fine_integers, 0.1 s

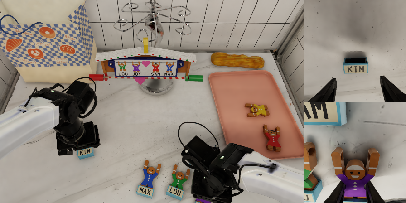R 139 -157 22, -5 3 -100, -26 -97 -1, 34. L 270 210 60, -1 0 -100, 25 -97 0, 69. Camera 4 5 714, 56 -1 -83, -1 -100 1
13948,-15667,2196,-30936,4048,862,3443,26986,20954,6041,-31137,-4027,174,6868

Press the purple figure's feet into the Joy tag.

13946,-15669,2192,-30924,4023,856,0,27039,21055,6078,-31063,-4048,112,6914
